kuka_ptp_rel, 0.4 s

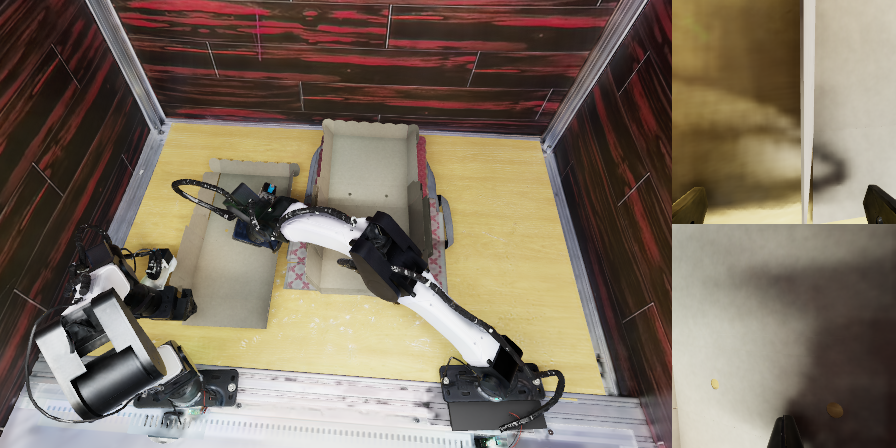R joints 56 150 127 -34 6 65, 359 213 16, 38 40 -83, -8 -88 -46, 0. L joints 34 71 29 -44 14 38, 167 366 22, 20 -17 -97, -9 -98 15, 89. Camera -173 2 889, 54 0 -84, -2 -100 -1

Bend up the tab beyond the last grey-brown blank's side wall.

R: PTP_REL {A1 -0.01, A2 0.03, A3 0.06, A4 -0.04, A5 -0.01, A6 -0.01}
L: PTP_REL {A1 -5.02, A2 -7.08, A3 5.09, A4 -10.52, A5 -0.68, A6 -5.74}
L: GRIP(89.0)
